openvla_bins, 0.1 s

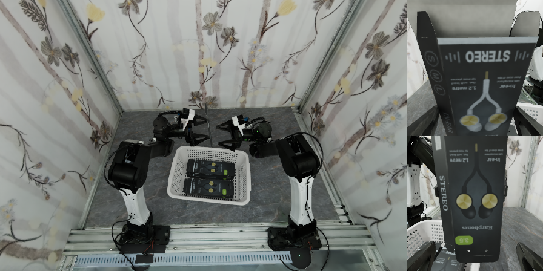R 75 -2 860, -100 0 -10, -6 -75 65, 94. L 12 -29 810, 100 -6 -8, 0 78 -62, 89. Camera 883, -2 -61 -79

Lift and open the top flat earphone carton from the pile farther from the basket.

127 129 128 127 128 128 254 129 129 128 128 128 128 235
